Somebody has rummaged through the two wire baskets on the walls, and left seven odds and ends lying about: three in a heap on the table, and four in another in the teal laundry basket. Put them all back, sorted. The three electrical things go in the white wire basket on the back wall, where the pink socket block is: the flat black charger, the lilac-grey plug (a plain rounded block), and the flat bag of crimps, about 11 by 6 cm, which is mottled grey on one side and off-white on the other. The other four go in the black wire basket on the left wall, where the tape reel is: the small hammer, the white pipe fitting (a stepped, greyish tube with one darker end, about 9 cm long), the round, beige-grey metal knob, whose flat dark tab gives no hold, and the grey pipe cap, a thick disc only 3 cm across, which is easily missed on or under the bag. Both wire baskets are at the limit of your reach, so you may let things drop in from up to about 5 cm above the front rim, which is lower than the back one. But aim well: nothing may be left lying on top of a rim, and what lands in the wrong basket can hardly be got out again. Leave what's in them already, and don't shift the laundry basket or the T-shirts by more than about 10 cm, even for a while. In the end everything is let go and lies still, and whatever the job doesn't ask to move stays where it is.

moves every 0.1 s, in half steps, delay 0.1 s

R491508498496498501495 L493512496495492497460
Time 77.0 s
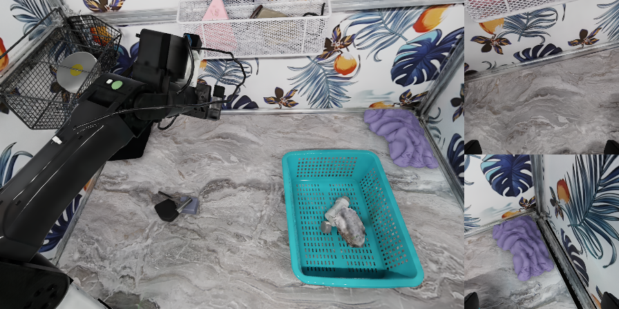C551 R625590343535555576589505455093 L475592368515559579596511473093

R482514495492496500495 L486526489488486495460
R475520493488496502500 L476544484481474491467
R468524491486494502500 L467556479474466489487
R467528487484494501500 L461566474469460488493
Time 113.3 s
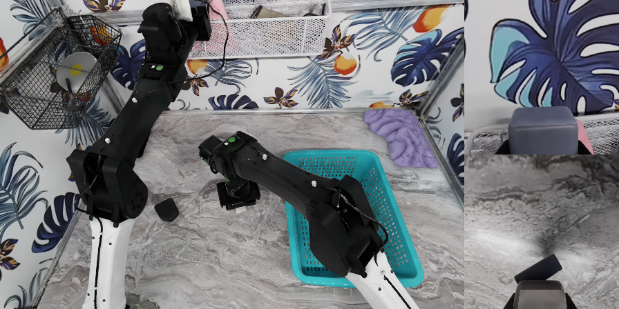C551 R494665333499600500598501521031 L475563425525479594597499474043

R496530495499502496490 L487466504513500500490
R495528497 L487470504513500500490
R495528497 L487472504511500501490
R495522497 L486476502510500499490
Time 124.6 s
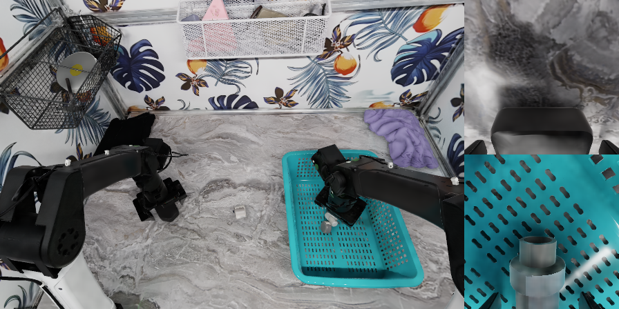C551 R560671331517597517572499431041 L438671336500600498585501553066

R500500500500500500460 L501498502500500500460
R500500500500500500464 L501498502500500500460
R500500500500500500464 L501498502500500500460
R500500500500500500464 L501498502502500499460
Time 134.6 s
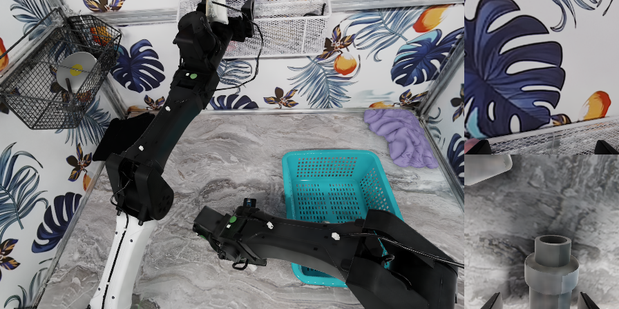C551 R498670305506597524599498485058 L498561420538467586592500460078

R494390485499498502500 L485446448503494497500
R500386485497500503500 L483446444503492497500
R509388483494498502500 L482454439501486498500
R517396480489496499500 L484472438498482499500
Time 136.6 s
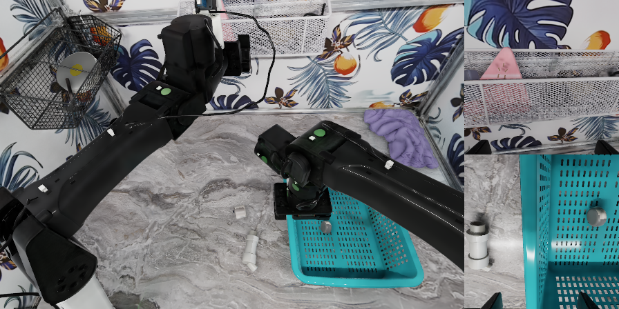C551 R529636313502600505600498500058 L492570384520512597598495481078

R561496517495492504500 L498556457473492500500
R558504514495490504500 L494556458471490502500
R560512511493486504500 L493560456469488501500
R573520514491486505500 L493568448465488502500
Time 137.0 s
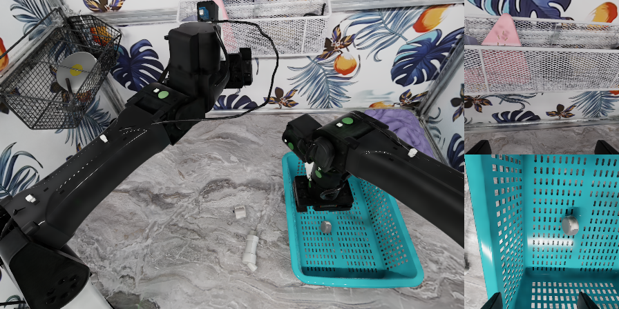C551 R540638317502600501600498502058 L492577378518526595598493484078

R556512515495490506500 L493548456475490501500
R529516508499490504500 L492550450471490500500
R509522502502492506500 L489558443467488501500
R504522499502494506500 L491554448469488501500
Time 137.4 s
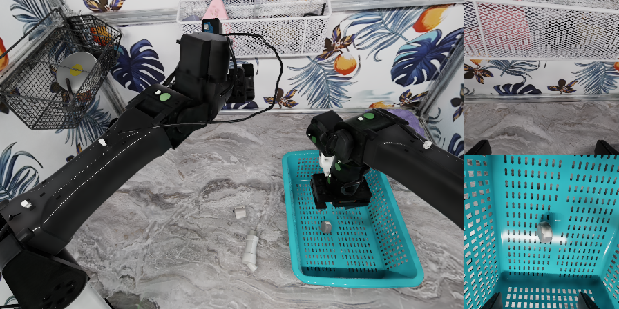C551 R548642319503600498600498505058 L492586372515541590599491487078

R505524503502496506500 L492558444467488501500
R507526508504498505500 L489560441465486500500
R509522508504500505500 L489550449469486501500
R508526506 L492560446465488502500
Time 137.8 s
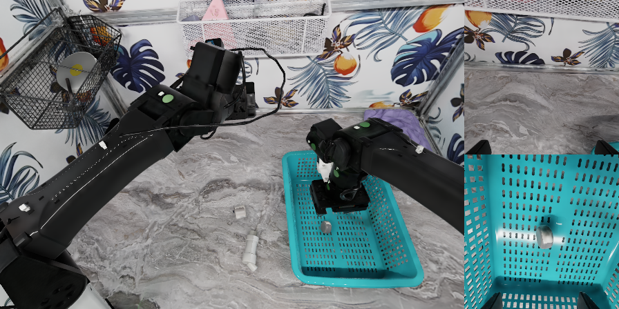C551 R549647319502600498600498507058 L492595364512556582599490493078

R506528507 L494570445461488503500
R506524505 L499568454466490504500
R504526505 L502584451460490506500
R502528506 L504598451456490505500
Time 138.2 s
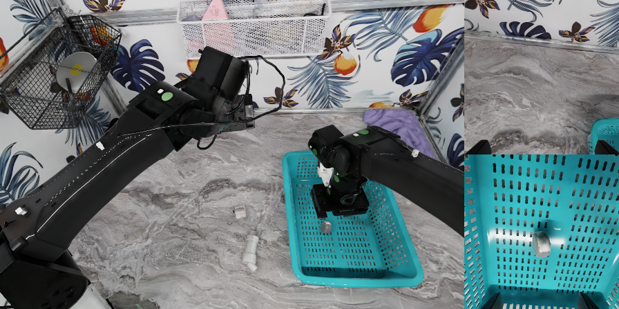C551 R550651319502600499600498508058 L490600357508568573599489499078

R501524504 L504590457462492505500
R501528502 L503594453458492506500
R501530504 L504596449456492505500
R502530501 L503588455460494506500
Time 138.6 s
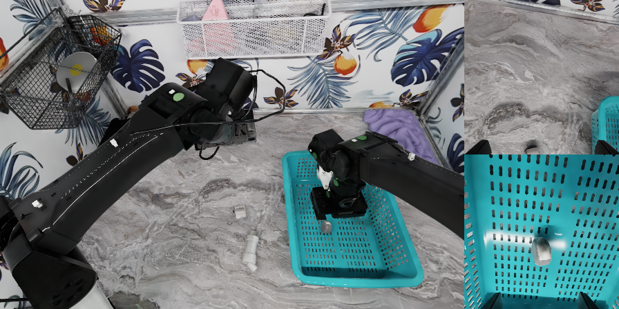C551 R550654319501600500600499508058 L490611352506580560599489505078

R502530501 L504594451458494506500
R501532502 L502596449456492507500
R502530501 L501588454461492508500
R502530501 L498598451457492509500
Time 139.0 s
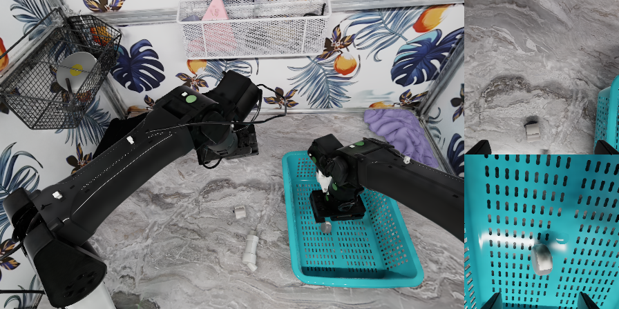C551 R550658319501600500600499508058 L491621346505589545599490509078

R502530499 L497604447452492508500
R502526499 L494594452459494508500
R502528499 L491602448455492511500
R502530499 L489606443451492510500
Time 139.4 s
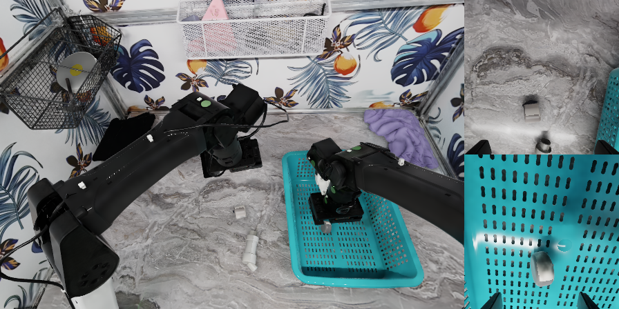C551 R550660319501600500600499508058 L492630341505595529599491512078

R504526499 L487594450457492511500
R503526497 L483602451453492512500
R502524499 L483606451452490512500
R502522499 L483592457458492513500
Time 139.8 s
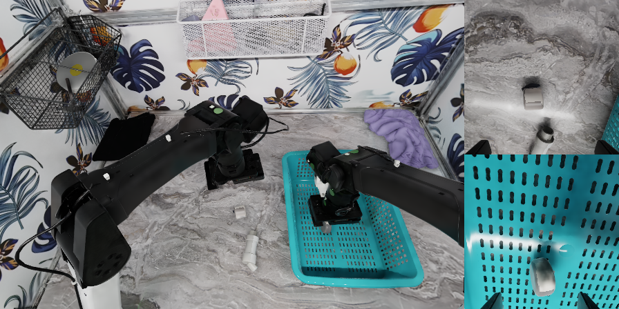C551 R550663319501600500600499508058 L493641337505599512598493516078

R503524497 L481600458468494512500
R503526497 L480602462478496511500
R503524495 L483590470486496510500
R503524497 L491580484493498506500
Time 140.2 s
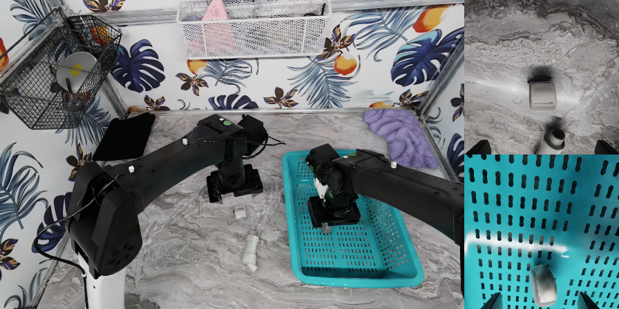C551 R550665319501600500600499508058 L491654332502600500598499518078

R503522497 L496574493497498505500
R503520497 L495572489495498506500
R503520495 L492568488494498508500
R503518495 L492564488494498508500
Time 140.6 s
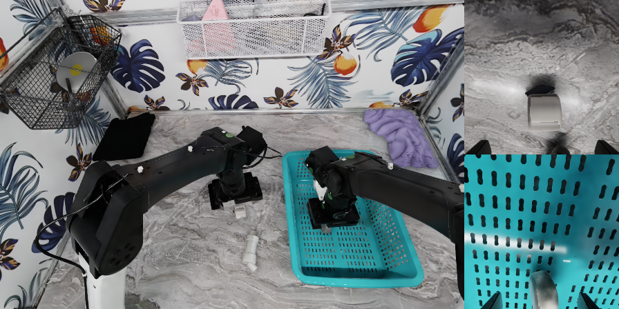C551 R550667320501600501600499508058 L492660332503600501598496519078

R505518494 L490560486492498509500
R505518494 L487556483493498511500
R505518494 L486552481493498511500
R505518494 L484552480493498511500
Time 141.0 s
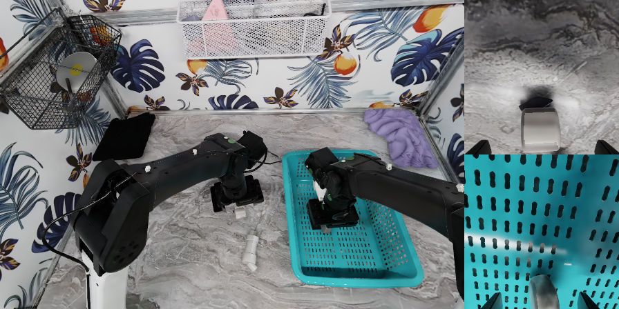C551 R550668320501600501600499508058 L493664333504600502598495519078

R505518494 L482552480491498511500
R505518494 L482552480491498511500
R505516494 L484546480491498511500
R505514494 L483540478491498511500
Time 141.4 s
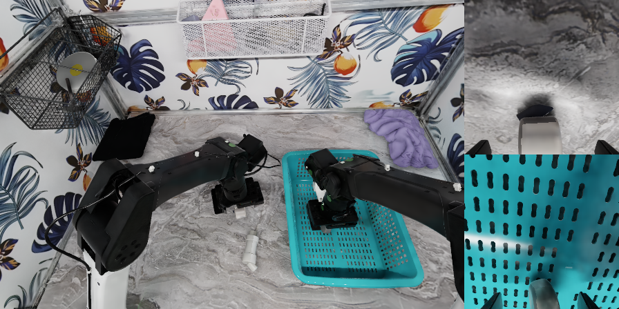C551 R550669320501600501600499508058 L493667333504600502598495519078

R505512494 L483536478491498511500
R505512494 L481536477491498511500
R503510495 L481534477489500514500
R501506496 L482530480491500511500
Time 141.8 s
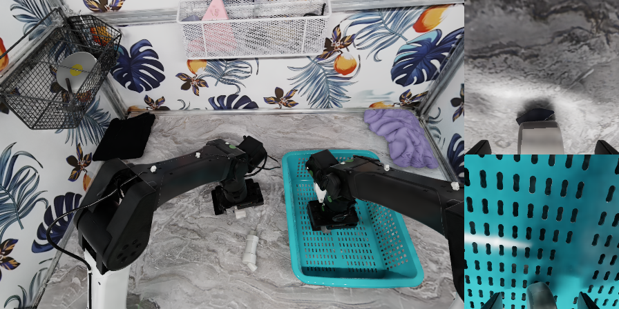C551 R550671319501600499600499507058 L492669332503600501598497519078

L486518488494500508500
L487504491497498505500
L493498496
L495496497
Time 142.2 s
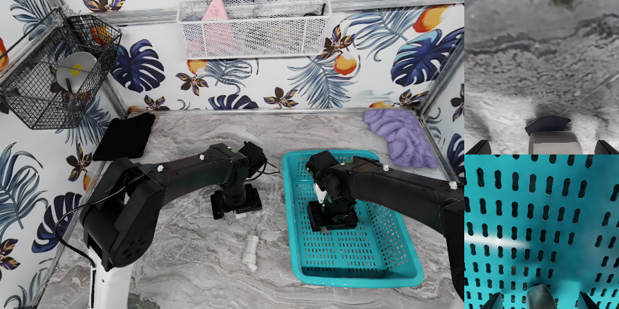C551 R550671319500600499600500507058 L491672331501600498598500520078

L496496499
L496496501
L498496501
hold
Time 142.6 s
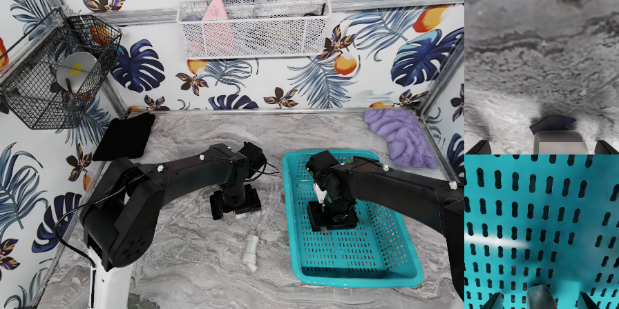C551 R550671319500600499600500507058 L490672331500600498598501520078

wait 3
L501496502
L502496501
L502496501
R500498500500500500460 L502496501502502499460
R501498502500500500460 L501496502502500499460
R501498502500500500462 L501496502500500500460
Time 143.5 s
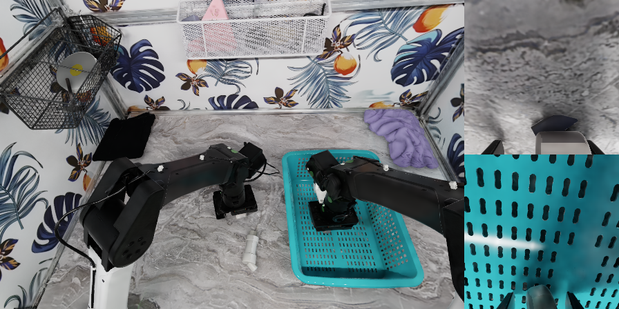C551 R550671319500600499600500507019 L490672331499600498598501520039

R500498500500500500482 L501496502500500500461
R500498500500500500485 L501496502500500500470
R500500500500500500485 L502496501500502500470
R500500500500500500485 L502496499500502500470
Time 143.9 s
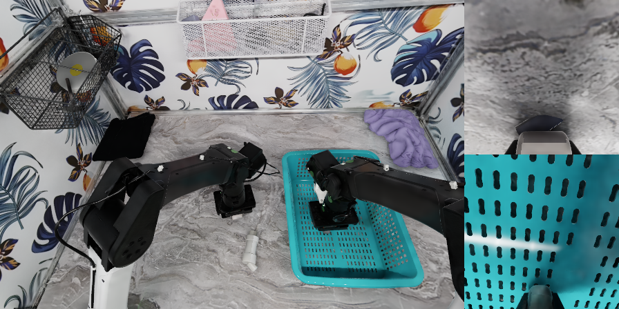C551 R550671319500600499600500507016 L490672331499600498598501520031

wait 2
L502496501
L504498505
L506496507
L506496507
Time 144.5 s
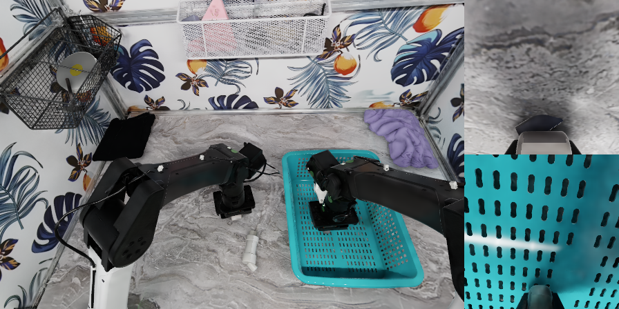C551 R550671319500600499600500507016 L489672330499600497598502520031

L504498505
hold
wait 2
R500480500 L502470501
R500460500 L502440501
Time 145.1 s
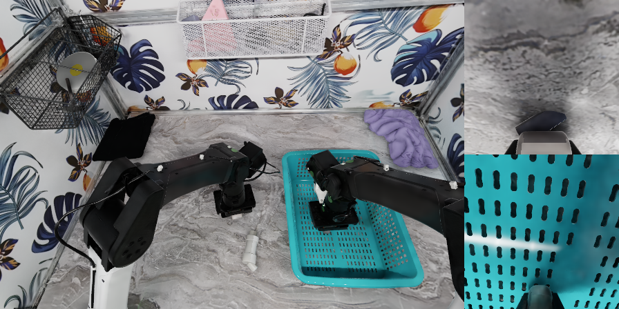C551 R550671319500600499600500507016 L490671331499600498598502520031

R499438502 L485400505506498500490
R496420507 L466374504513498502490
R498404507 L430368504521498506490
R500398500 L406374507528498510490
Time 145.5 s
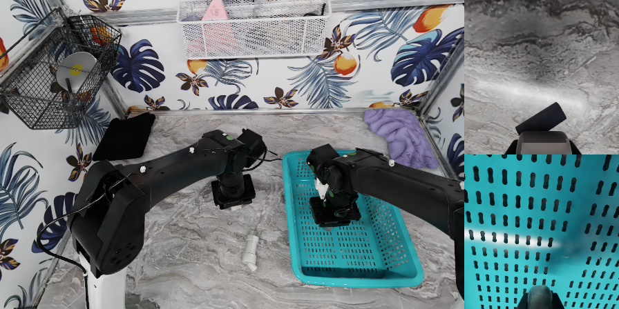C551 R550663320500600499600500507016 L489655332501600505598498519031

R501396496 L387388513531496514490
R502396493 L379402513532496518490
R497398490 L381410513533498519490
R493400490 L386410515533500519490
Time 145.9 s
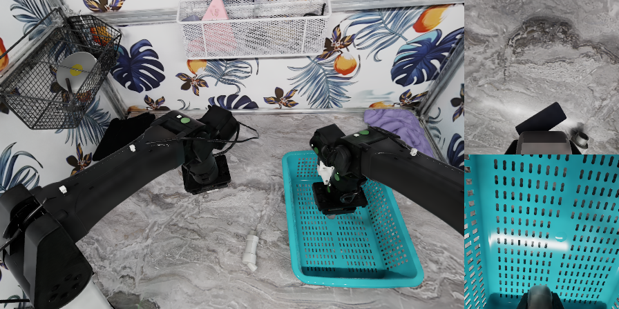C551 R550648321500600500600500507016 L473635335498597524598497521031

R483416491 L400420515530500518490
R474432491 L413430515527500515490
R467448489 L425442516523500514490
R474468489 L446466514516500512490
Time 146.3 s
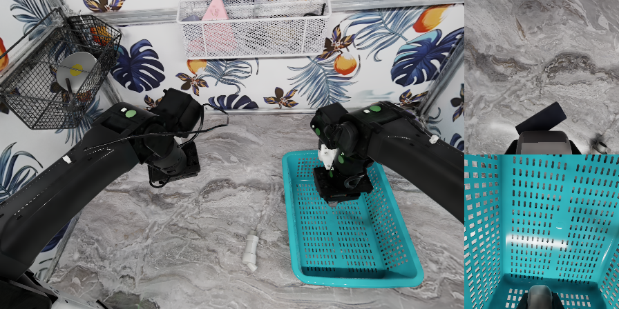C551 R547636322499600502600501508016 L459620337492592539598499522031

R469484495498504499490 L446462514516500512490
R460490499 L444454517519500509490
R448488507 L435440519524500510490
R457490509502504501490 L449446517523500508490
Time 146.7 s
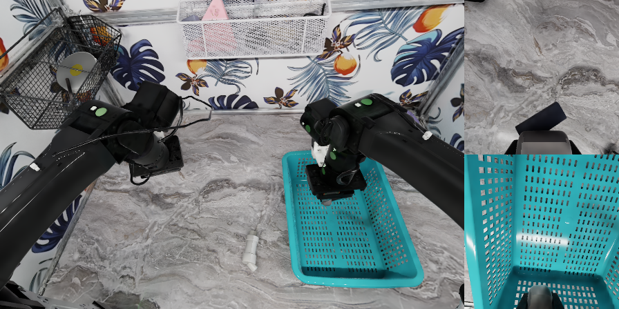C551 R541634322499600500600501509016 L450614338489588545598501522031

R457494509 L452442521525500507490
R455496509502504501490 L451438525527500507490
R442496515505504503490 L440428530529498506490
R451498510505504503490 L455432530528500504490
